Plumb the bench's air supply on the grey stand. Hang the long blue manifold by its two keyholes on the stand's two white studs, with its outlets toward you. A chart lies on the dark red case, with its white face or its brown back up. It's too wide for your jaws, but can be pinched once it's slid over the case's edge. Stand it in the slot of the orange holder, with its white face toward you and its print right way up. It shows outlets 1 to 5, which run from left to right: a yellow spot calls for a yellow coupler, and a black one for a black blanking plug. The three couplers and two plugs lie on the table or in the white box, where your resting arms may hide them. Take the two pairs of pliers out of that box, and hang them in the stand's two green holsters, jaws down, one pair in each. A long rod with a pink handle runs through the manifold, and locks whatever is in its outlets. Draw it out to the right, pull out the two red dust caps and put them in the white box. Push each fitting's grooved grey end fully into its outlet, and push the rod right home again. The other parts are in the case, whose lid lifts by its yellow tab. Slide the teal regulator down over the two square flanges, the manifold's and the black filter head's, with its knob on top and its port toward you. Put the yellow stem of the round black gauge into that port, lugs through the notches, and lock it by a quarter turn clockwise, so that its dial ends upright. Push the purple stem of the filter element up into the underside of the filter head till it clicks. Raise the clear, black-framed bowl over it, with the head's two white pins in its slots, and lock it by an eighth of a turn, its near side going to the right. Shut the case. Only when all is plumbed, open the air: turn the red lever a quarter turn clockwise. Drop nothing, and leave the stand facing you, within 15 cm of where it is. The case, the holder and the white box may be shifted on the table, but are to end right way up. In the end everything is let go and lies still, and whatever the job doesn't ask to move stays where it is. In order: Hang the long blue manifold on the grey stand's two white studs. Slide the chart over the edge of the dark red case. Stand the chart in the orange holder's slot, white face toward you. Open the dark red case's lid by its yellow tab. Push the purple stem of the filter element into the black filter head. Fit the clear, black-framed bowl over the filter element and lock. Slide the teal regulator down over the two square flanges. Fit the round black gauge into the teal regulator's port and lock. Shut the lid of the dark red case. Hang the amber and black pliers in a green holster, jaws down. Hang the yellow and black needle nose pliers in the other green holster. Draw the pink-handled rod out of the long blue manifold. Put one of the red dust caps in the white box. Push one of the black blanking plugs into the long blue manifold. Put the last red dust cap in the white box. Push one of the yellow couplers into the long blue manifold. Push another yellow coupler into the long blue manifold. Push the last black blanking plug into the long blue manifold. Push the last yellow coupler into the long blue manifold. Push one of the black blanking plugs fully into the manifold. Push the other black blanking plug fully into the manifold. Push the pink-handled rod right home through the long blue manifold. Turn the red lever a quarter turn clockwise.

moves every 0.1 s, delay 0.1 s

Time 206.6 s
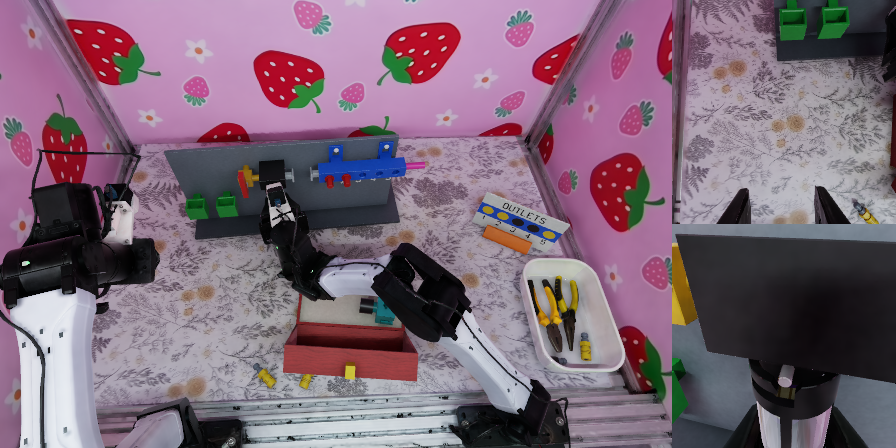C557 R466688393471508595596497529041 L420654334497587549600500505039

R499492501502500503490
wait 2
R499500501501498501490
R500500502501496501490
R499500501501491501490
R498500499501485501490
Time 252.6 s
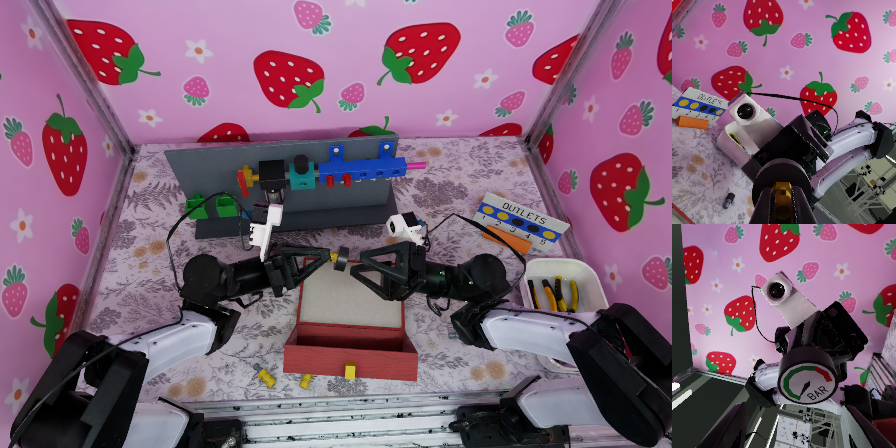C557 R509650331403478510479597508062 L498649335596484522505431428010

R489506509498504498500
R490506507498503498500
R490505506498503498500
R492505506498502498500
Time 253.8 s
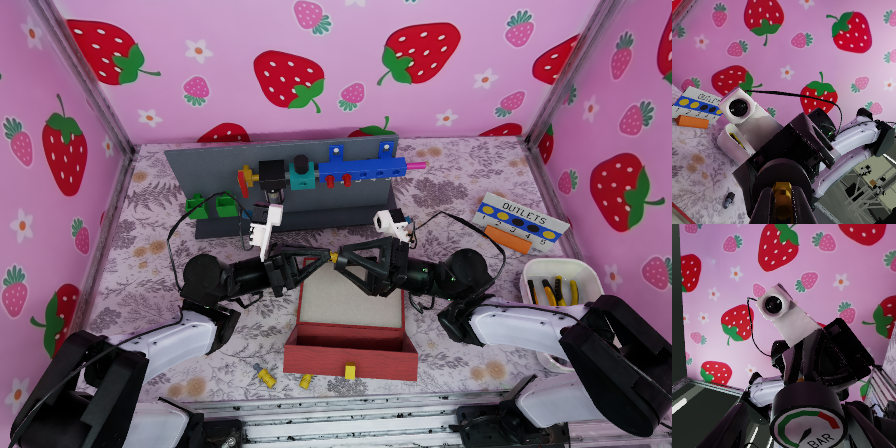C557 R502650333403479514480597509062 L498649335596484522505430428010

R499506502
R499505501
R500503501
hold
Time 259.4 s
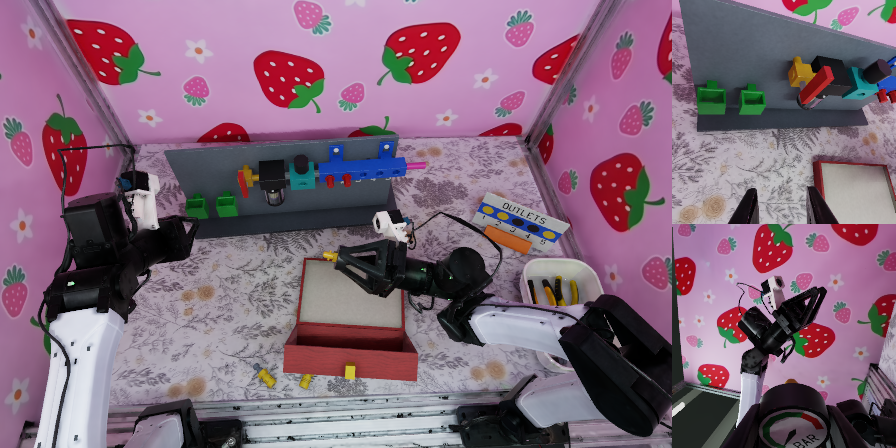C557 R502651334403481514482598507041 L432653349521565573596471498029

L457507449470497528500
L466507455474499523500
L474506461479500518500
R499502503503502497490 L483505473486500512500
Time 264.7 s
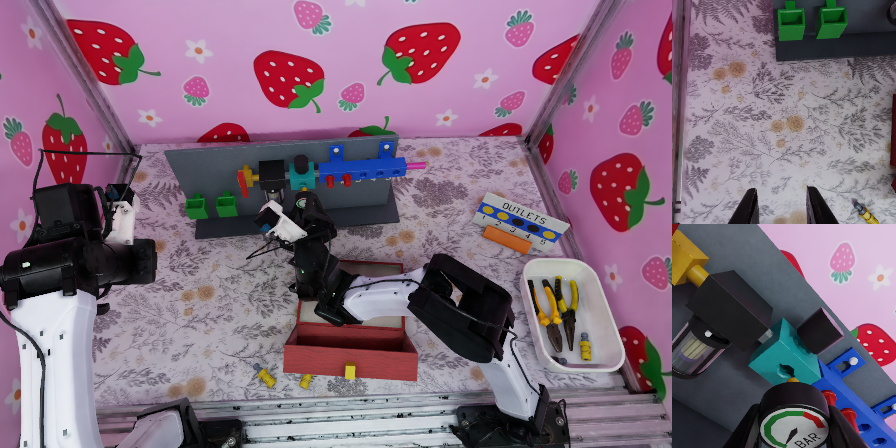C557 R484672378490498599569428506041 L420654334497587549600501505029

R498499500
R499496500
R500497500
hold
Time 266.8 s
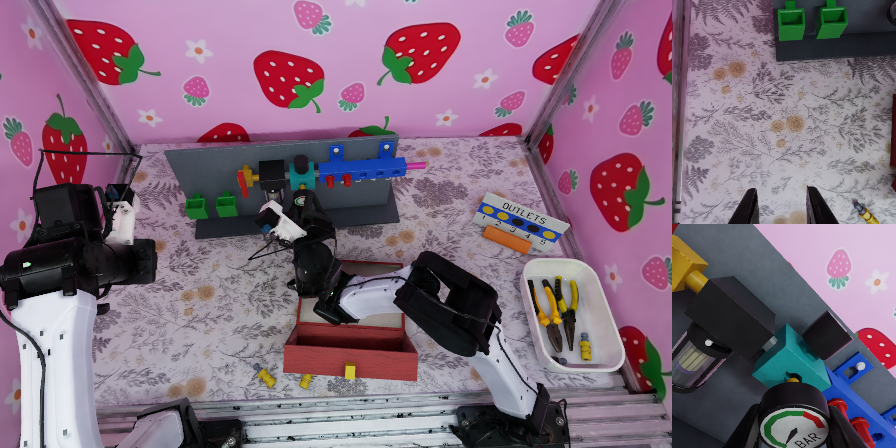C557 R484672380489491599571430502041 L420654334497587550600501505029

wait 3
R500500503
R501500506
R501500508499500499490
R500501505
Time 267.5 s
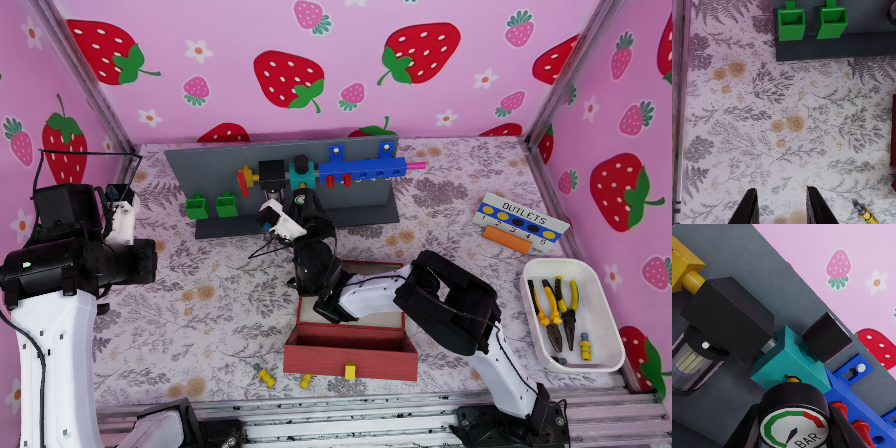C557 R484671382489491599572431501041 L420654334497587550600501505029

R499503502
R499503501
R499502500
R499503500
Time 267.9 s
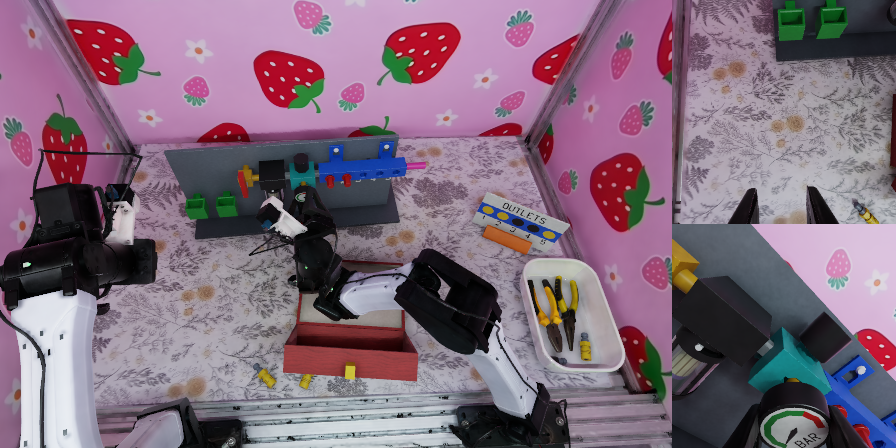C557 R484671382489491599571430502041 L420654334497587550600501505029

R499502500
R499502500
hold
hold
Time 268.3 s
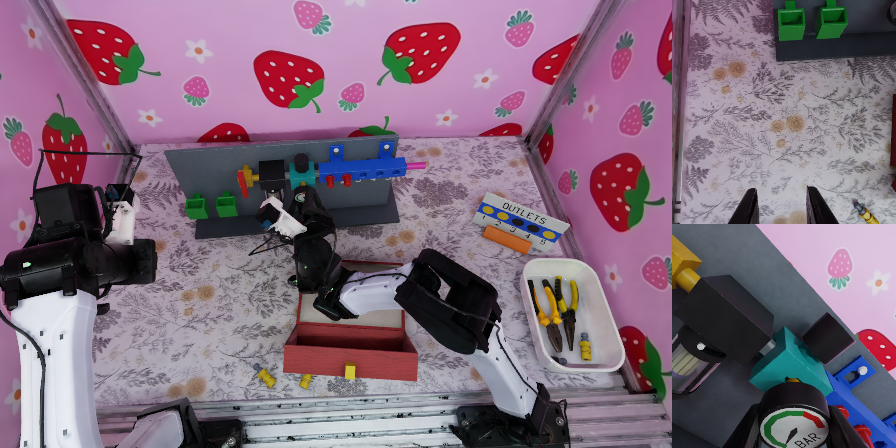C557 R484671383489492599571430502041 L420654334497587550600501505029

hold
R500501502498500499490
R500500505497500499490
R500499507496499499490
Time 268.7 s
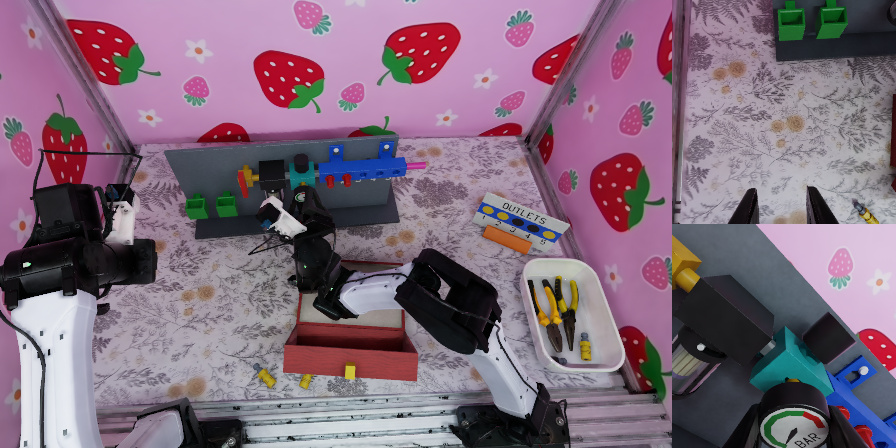C557 R484671383489492599571430503041 L420654334497587550600501505029

R500499508496499499490
R500498508495499499490
R500498508495499498490
R500498505495499498490
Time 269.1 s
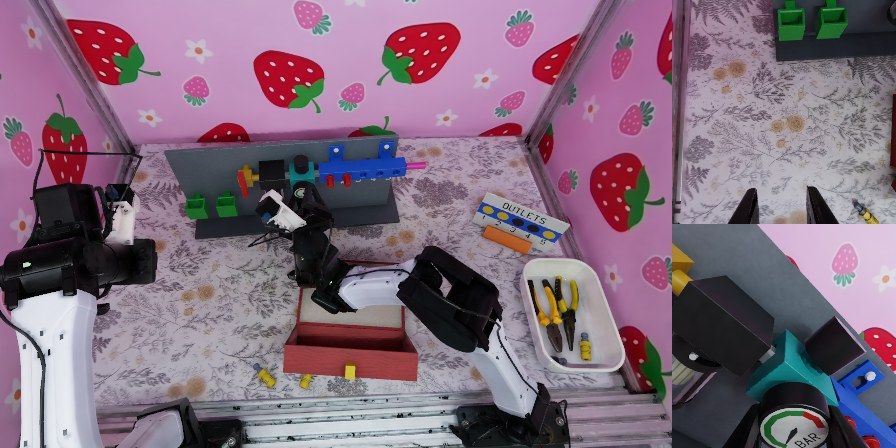C557 R483671385489495599572431504041 L420654334497587550600501505029

R501499503496499497490
R501499503497499497490
R501499503498498497490
R501499503498498498490
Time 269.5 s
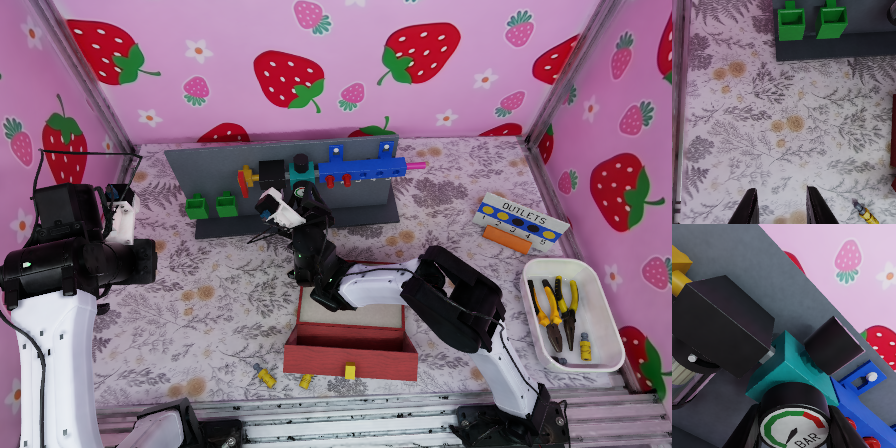C557 R483671385489497599572431506041 L420654334497587550600501505029

R501499503498498497490
R501499503499498497490
R500500503
R500500503
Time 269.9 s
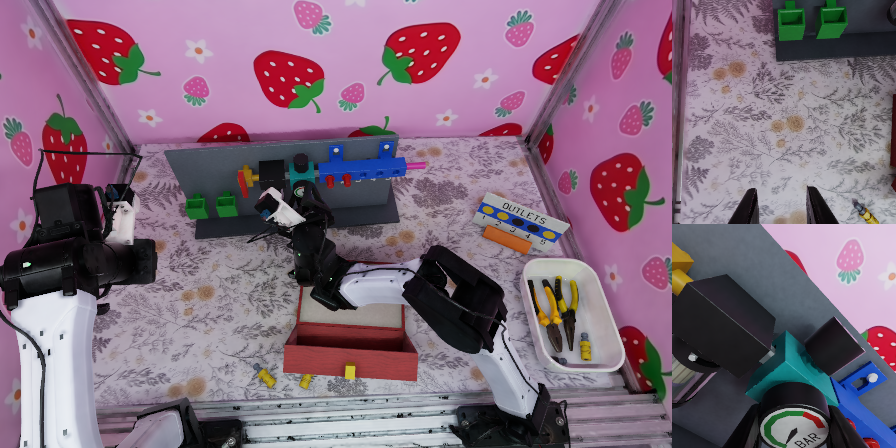C557 R483671386489498599571430507041 L420654334497587550600501505029

R500500503
R500500503
R500500503
R500500503
R500500503499499501490
R500500502499499504490
R500500502499499511490
R500500502498499517490
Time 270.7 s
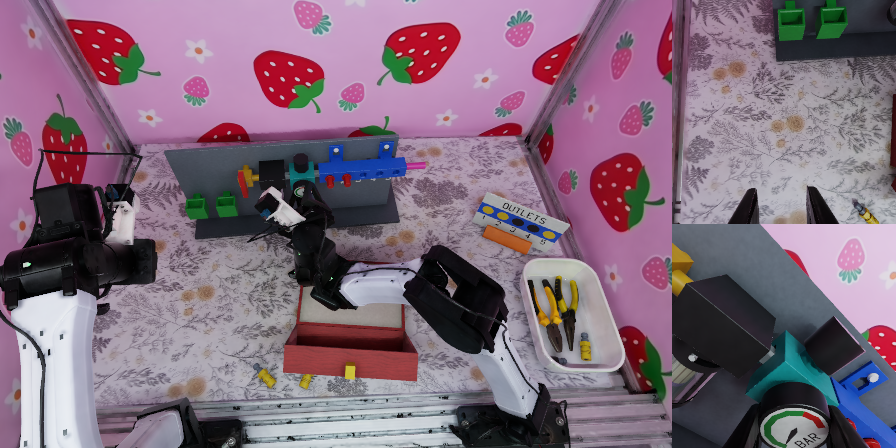C557 R483671386489498599573432507041 L420654334497587550600501505029

R500500502498499523490
R500500502498498526490
R500500502497498528490
R500500502497499529490
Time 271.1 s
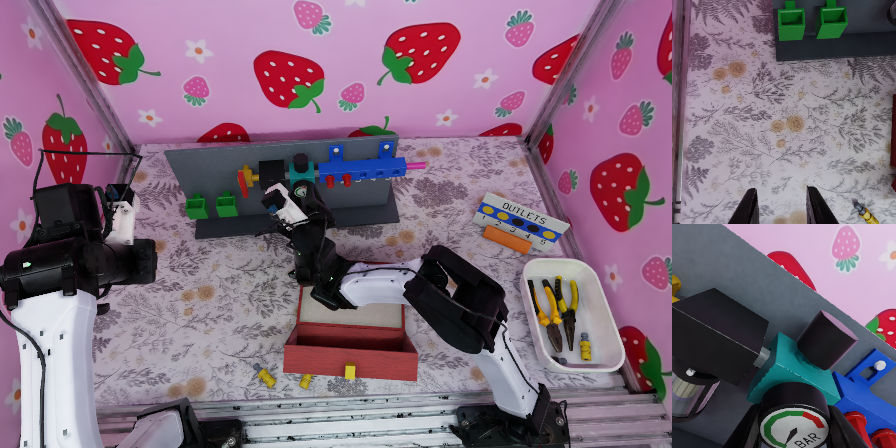C557 R483671386489498599586450509041 L420654334497587550600501505029

R500500502497499529490
R499499502497499529490
R499499501497499529490
R499499501497499530490
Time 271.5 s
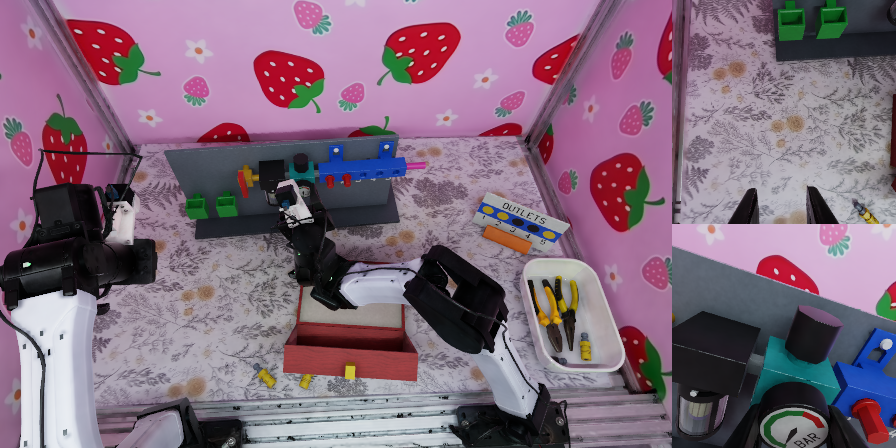C557 R483671386489498599596476511041 L420654334497587550600501505029

R499499501497499530490
R499499501497499530490
R499499501497499529490
R499499501497499529490
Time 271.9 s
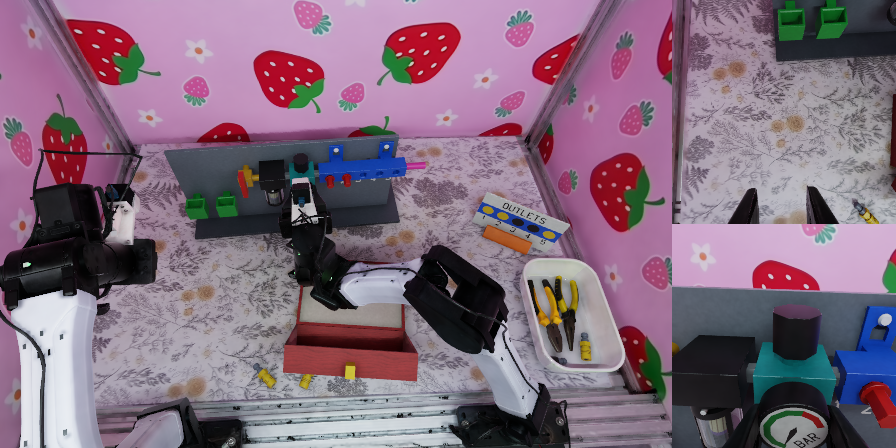C557 R483671386489498599599504511041 L420654334497587550600501505029

R499499500497499529490
R499499500497499529490
R498499500497499529490
R498499500497499529490
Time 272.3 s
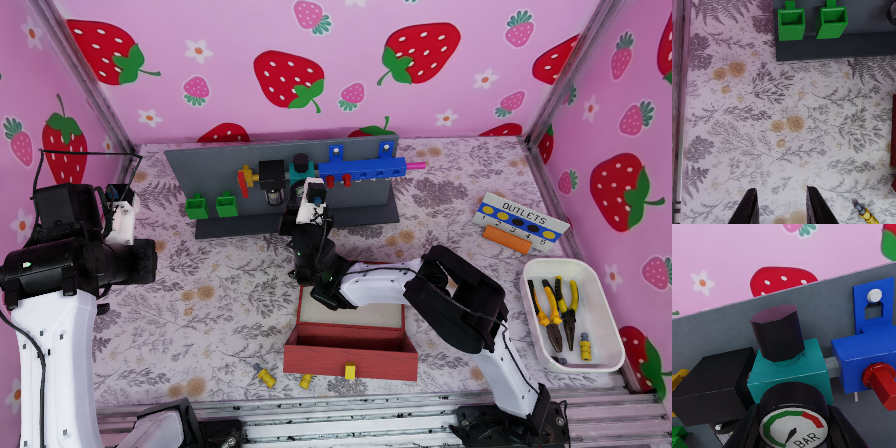C557 R483671386489499599594531511041 L420654334497587550600501505029

R499499500497499529490
R498499500497499529490
R498499500497499528490
R498498500497499527490
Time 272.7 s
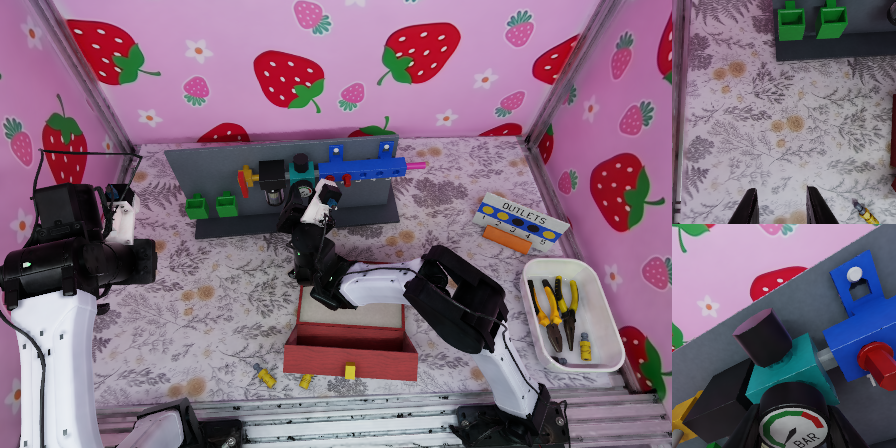C557 R483671386489499599582556510041 L420654334497587550600501505029

R498498500498500522490
R498499500498500517490
R498499500499500510490
R498499500500500506490
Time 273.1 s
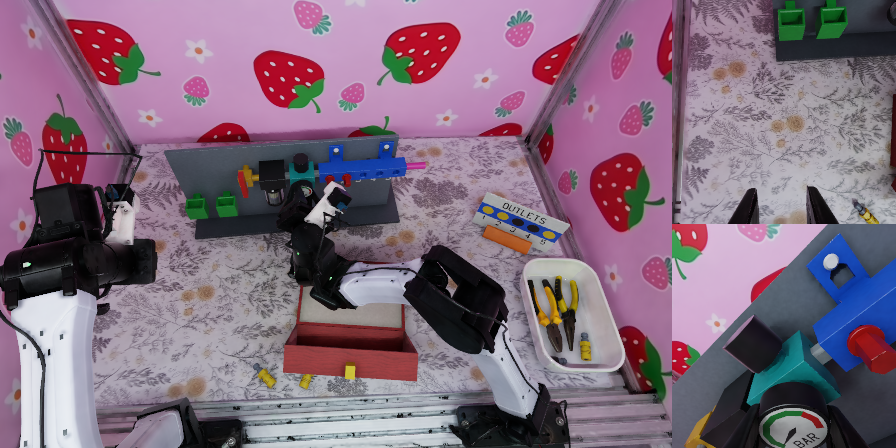C557 R483671386489499599570571509041 L420654334497587550600501505029

R499498500
R498499500
R498499500
R498499500
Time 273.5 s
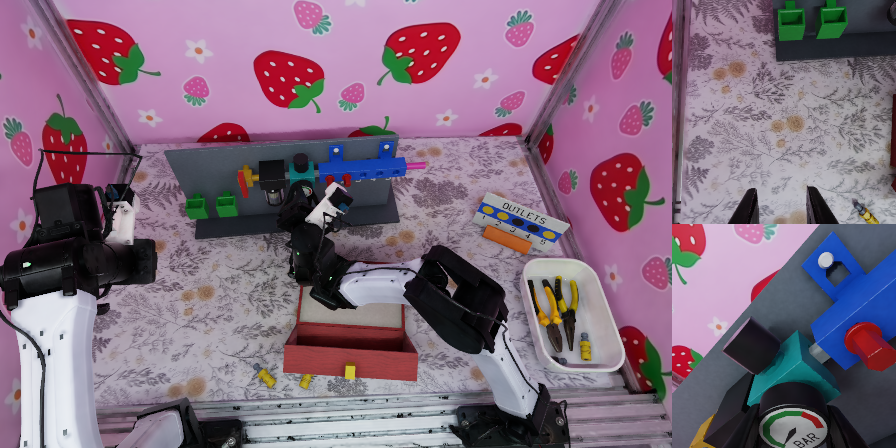C557 R483671386489499599569572508041 L420654334497587550600501505029

R498499500
R498499500
R498499500
R498499500
R498499500
R498499500
R498499500
R498499500500500500521
R498499500500500500521
R498499500500500500520
R500498498
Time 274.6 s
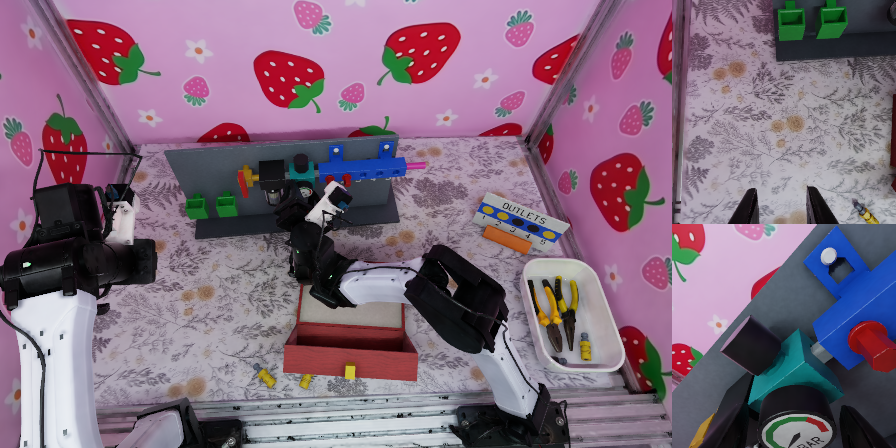C557 R482671386488500599569572509061 L420654334497587550600501505029

R501499496
R501499497
R502499498
R502498499
R502499499
R502499499
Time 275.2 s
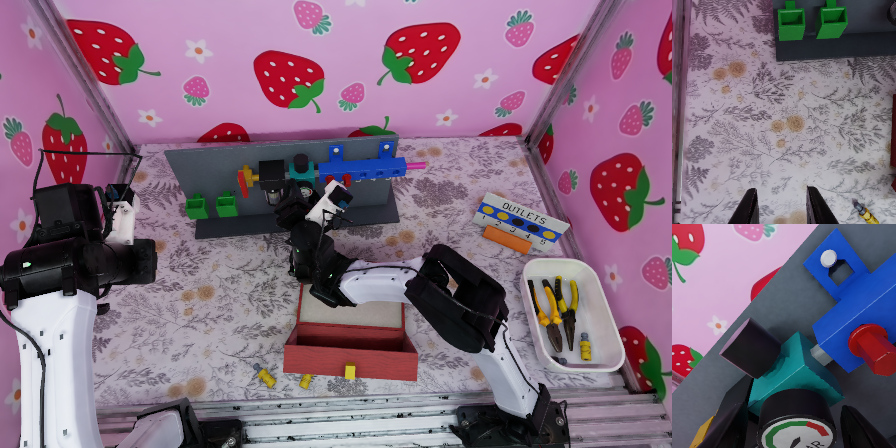C557 R483671386489500599569572508061 L420654334497587550600501505029

hold
hold
R500502499
R499502499
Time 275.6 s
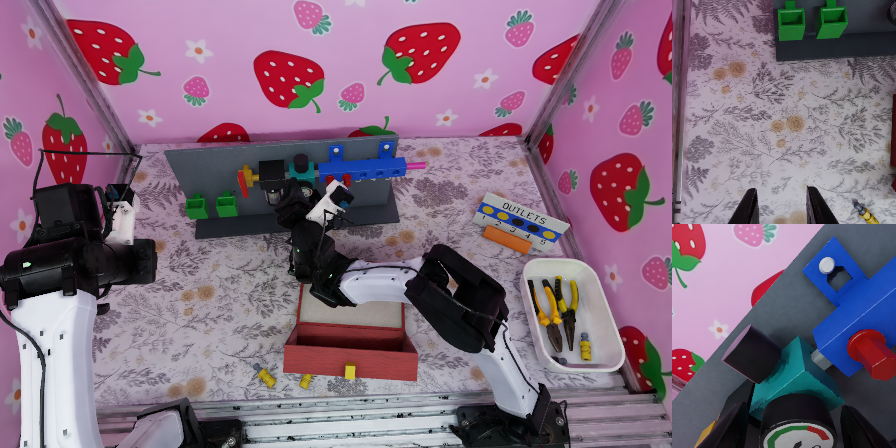C557 R483670387490499599568573508061 L420654334497587550600501505029

R499502499
R499502499
R499502499
R499502499
R499502499
R500502499
R500502500
R500502500
R500502500
R501502495 L506501497
R501502490 L513501493500501499500
R504501477 L529503484500502499500
R506495467500499501500 L542504476
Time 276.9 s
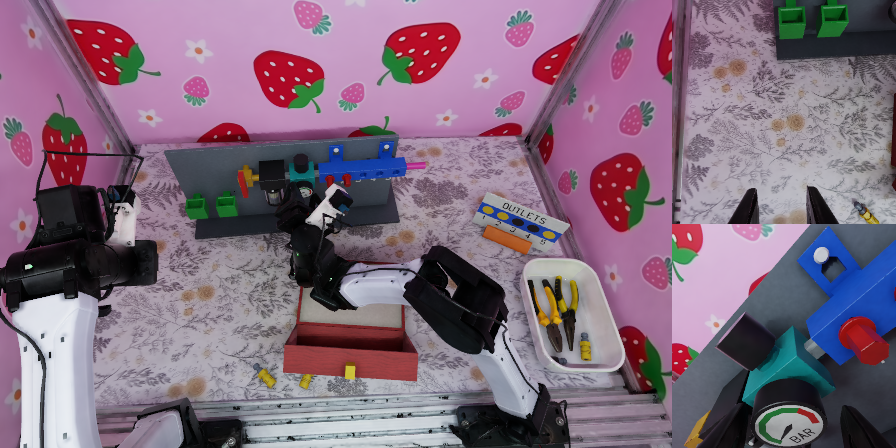C557 R483674383489501599570571507061 L423654333497587550600501504029

R526485465495498498500 L547506471500501499500
R543472469491497495500 L542507470
R555466478487496493500 L534509472498495499500
R556472484485495491500 L530510474497493500500
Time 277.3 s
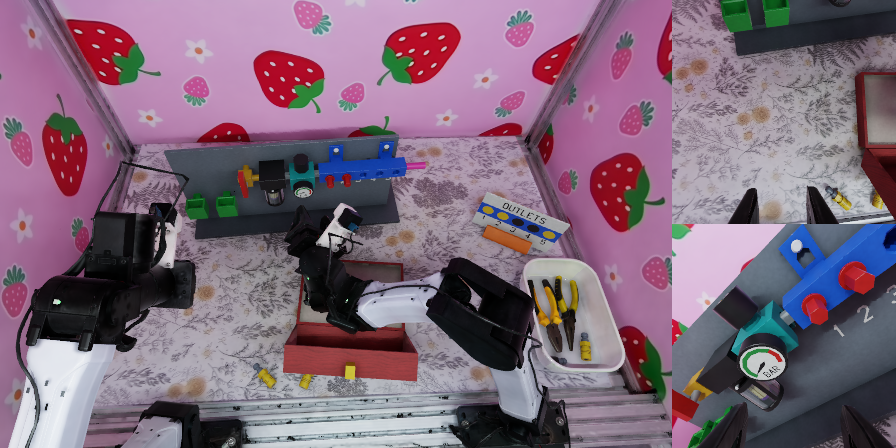C557 R491673372485509598576565506061 L439655325503585553600500494029

R554489487481494487500 L527509475497492500500
R553505485478492482500 L525508476498491501500
R553511482476491480500 L524508476499490501500
R555510479475491480500 L524508476499490502500
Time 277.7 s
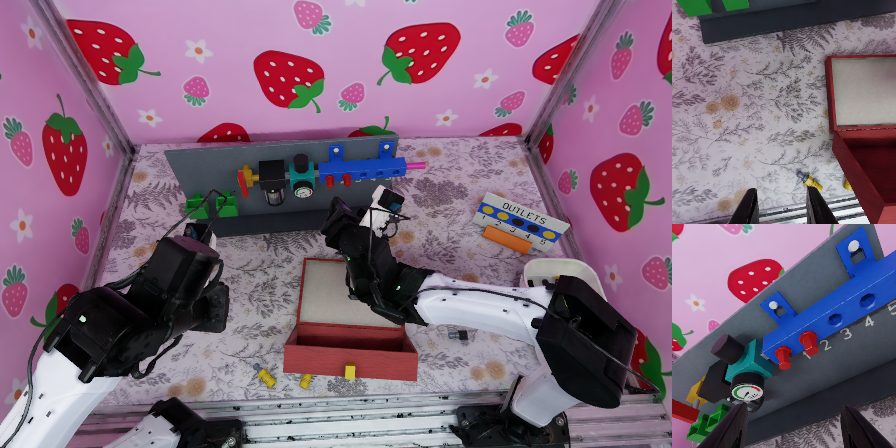C557 R510663368482526595583556500061 L455656316507585552599498490029

R557509477474490480500 L526508476499490502500
R558508475474490479500 L528507477500490502500
R559505474473489478500 L534504475502491501506
R559498473474488479500 L540500474503491500506
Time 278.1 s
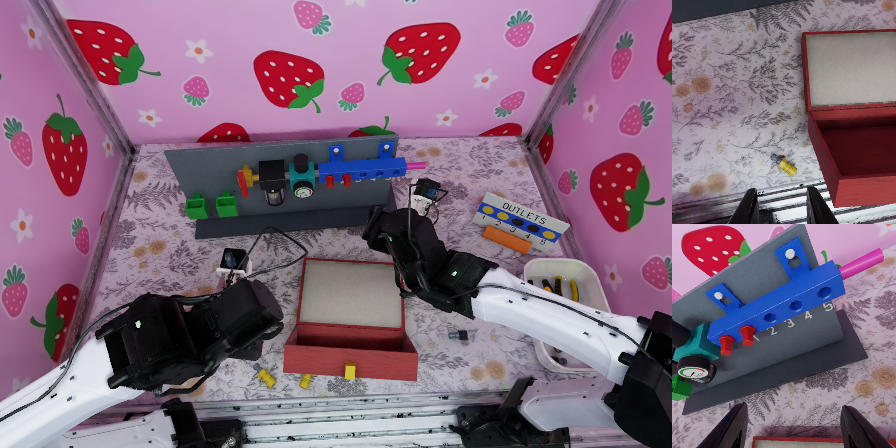C557 R529663364484550585592539495062 L468660307506587549599500488031

R563495471473487479500 L544498473504491499507
R566495467472487478500 L545498473504491499500
R567495464472486479500 L545500473504492500500
R567495462473486480500 L545498473504493500500
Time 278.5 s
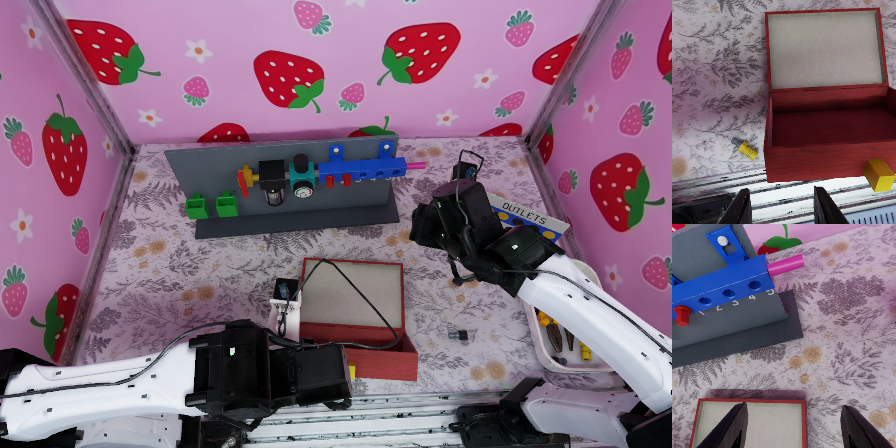C557 R548660360489568572598521494062 L485662298506587549599500489038

R567495460476487483500 L544499474504494500500
R566493459479487486500 L544501475504495501500
R561490461485489491500 L531508487504495502500
R557488464490490495500 L521515499504496502500
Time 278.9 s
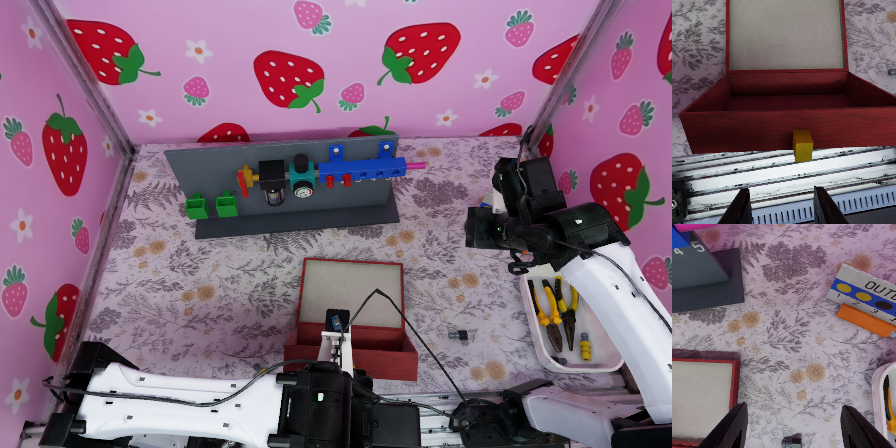C557 R572658353499583555600503497062 L503664288506587549600498491038

R540488471495491498500 L506515507504497502500
R525489478498491500500 L501512510504498502500
R507490486499491501500 L497508510504498503500
R499491491500493502500 L496504508504499503500
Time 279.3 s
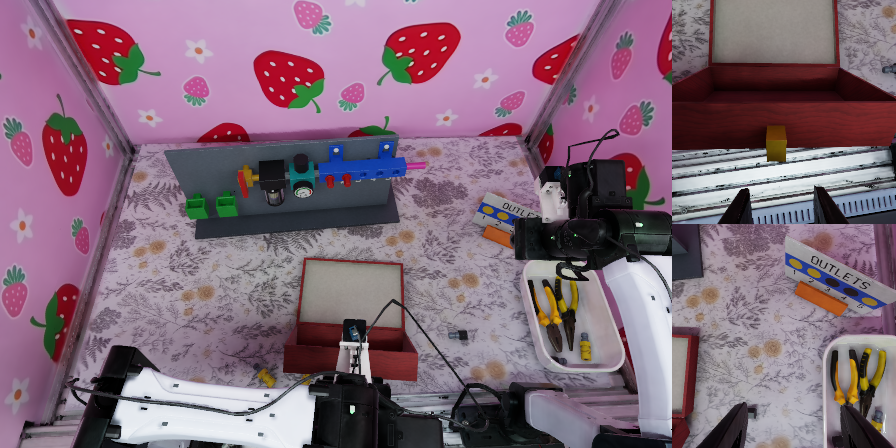C557 R588657346501587549600498501062 L508669288506587550600497494038

R496490495501495502500 L495502506504500504500
R497491496502498502500 L494502505503500504500
R498490497502499502500 L493501505503500505500
R498491497 L493501505503500505500
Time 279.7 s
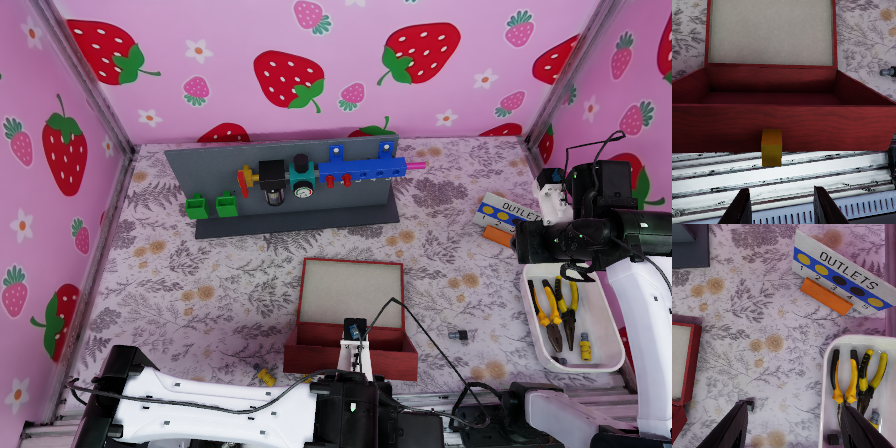C557 R587657345499588548600498505062 L509669288507586550600496494038

R499492497 L493501504503500505500
R499495497 L493501503503500505500
R500497498 L494502502502500504500
L496501501
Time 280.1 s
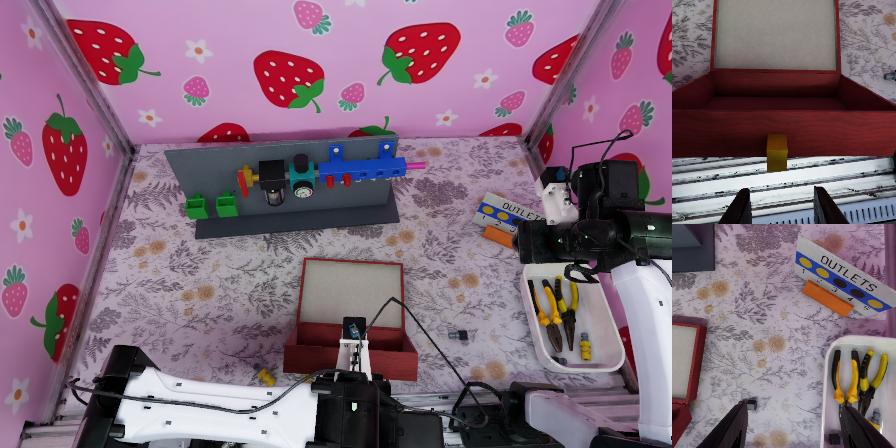C557 R587654344497587550600500506062 L507669289504585552600499494038

L498501500
hold
hold
hold
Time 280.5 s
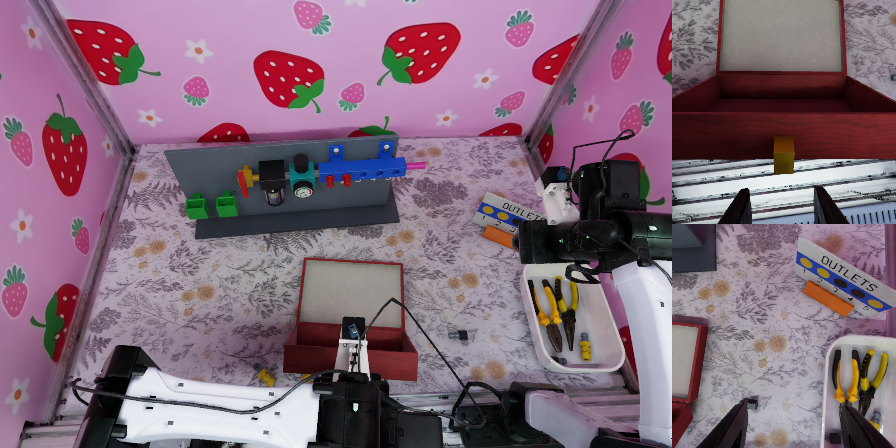C557 R587654344497587550600500506062 L507669290503585553600500494038

L501507504
L501513507
L502513507
L506510507499501497500
L508507507499502496500
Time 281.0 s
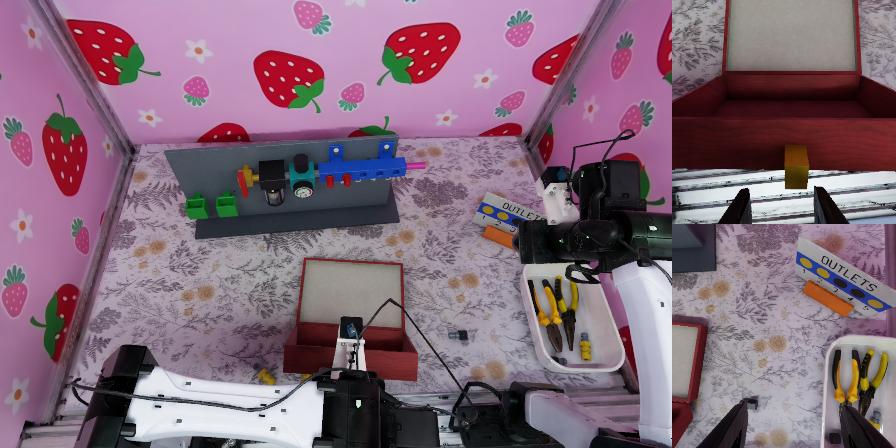C557 R587654344497587550600500506062 L505674292499585553600504495038

L508507507499502496500
L507505505499502496500
L508503504499501495500
L507502503500501495500
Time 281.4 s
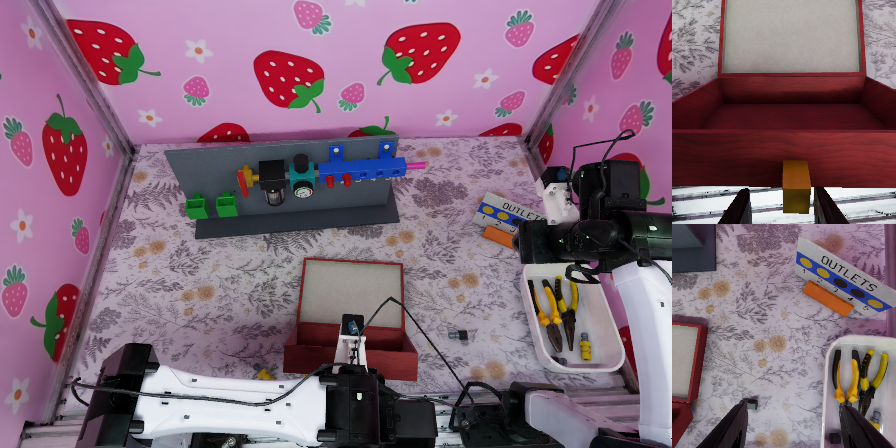C557 R587654344497587550600500506062 L505677294499585553600505494038

L507503504500501495500
L506503505500501495500
L506501505500501495500
L506498503500501495500
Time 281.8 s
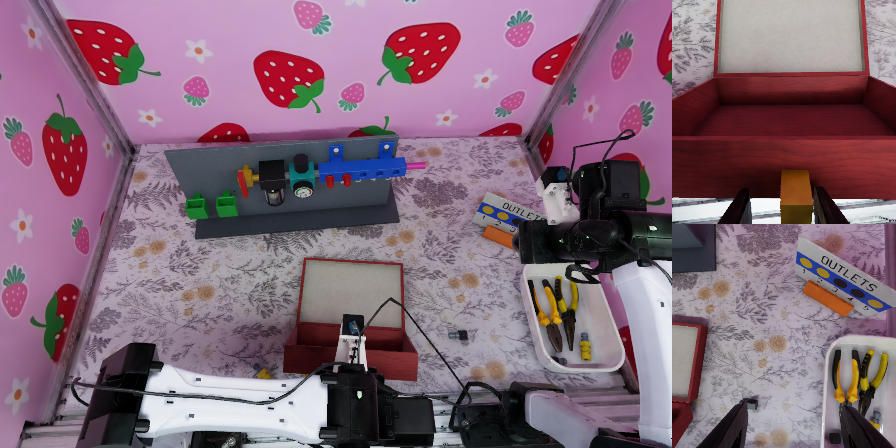C557 R587654344497587550600500506062 L505680295498585553600505494038

L507495501499501494500
L507494501500500494500
L506494501500500494500
L505495501499500495500
